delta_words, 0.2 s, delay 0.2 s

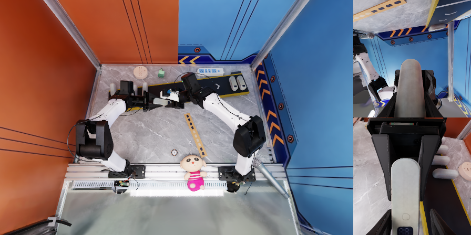R -48 678 357, -81 59 8, -2 -17 98, 51. L -85 673 348, 98 18 4, -2 -15 99, 34. Camera 853, 0 93 36, 100 0 0

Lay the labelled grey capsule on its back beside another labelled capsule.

R left 1 down 6 near 4 cw 1 tipright 1 close 36 L up 1 close 19
